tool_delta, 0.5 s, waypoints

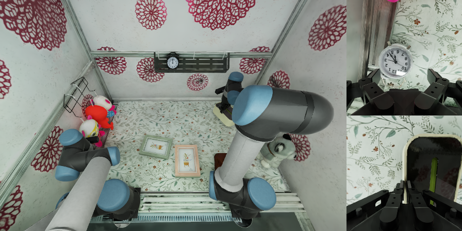R 352 763 677, 0 100 0, 88 0 47, 5. L -422 795 308, 0 100 0, 98 0 20, 85. Camera 876, 0 77 64, 100 0 0

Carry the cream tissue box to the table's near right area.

R500499522500500500495 L500500500
